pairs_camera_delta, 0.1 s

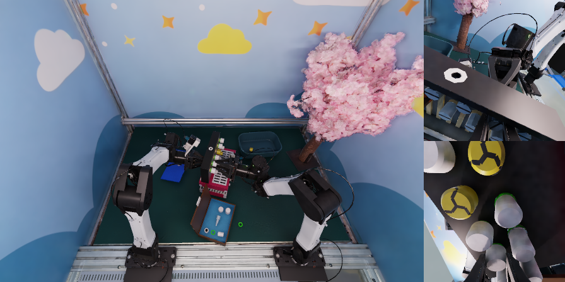R 25 106 839, -96 -21 16, -12 88 46, 24. L -28 93 841, 99 16 4, -3 42 -91, 16. Camera 903, 1 -65 -76

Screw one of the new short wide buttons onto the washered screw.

R: position x=-2 y=-2 z=-1 rotation rx=+0.1 ry=+0.0 rz=+0.2 grip=-24 | L: position x=-1 y=+2 z=+4 rotation rx=+34.2 ry=+5.5 rz=+1.9 grip=-7
